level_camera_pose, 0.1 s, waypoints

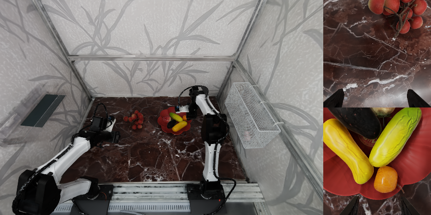R 195 787 591, -14 98 13, 4 -12 99, 55. L -301 762 419, 10 85 52, 98 0 -19, 84. Camera 888, 0 76 65, 100 -1 0
R549697398486598513504488599055 L425690355510585552598500481084

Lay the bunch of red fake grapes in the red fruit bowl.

R552683376483592536563482576084 L437692371534578553584501446085
